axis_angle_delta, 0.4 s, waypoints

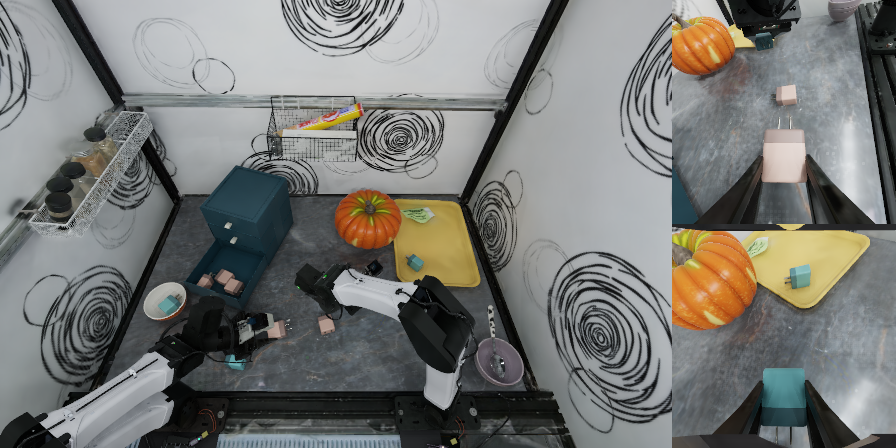R 296 -132 101, 54 -45 -71, -76 -62 -19, 40. L 174 109 90, 31 -78 -55, -95 -27 -15, 40. Camera -122 -52 887, 64 -1 -77, -1 -100 1

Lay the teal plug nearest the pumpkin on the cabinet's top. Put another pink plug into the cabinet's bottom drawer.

right position: 4.1 9.8 7.9; rotation: -0.31 -0.16 0.94 33.2; gripper: 0.0
left position: 8.3 8.3 4.1; rotation: -0.12 0.09 0.99 29.9; gripper: 0.0
